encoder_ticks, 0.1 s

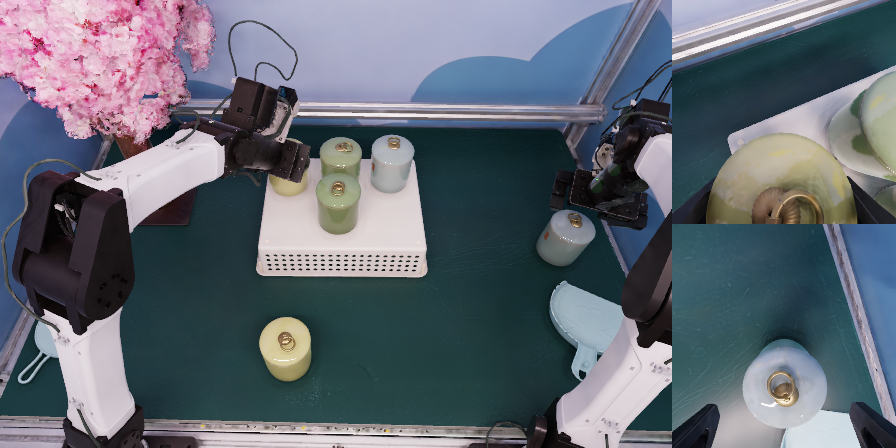R joints -20 106 89 -53 0 0, 399 -447 127, 30 -11 -95, -34 -94 0, 93. L joints -22 113 92 -25 0 0, 497 99 157, 64 -26 -73, -38 -93 0, 80. Camera -104 -6 751, 60 1 -80, 2 -100 0
1826,3253,3057,1445,2054,2044,93,1794,3339,3092,1766,2043,2044,80

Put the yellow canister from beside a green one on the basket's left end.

1826,3253,3057,1445,2054,2044,94,1794,3339,3092,1767,2043,2044,39
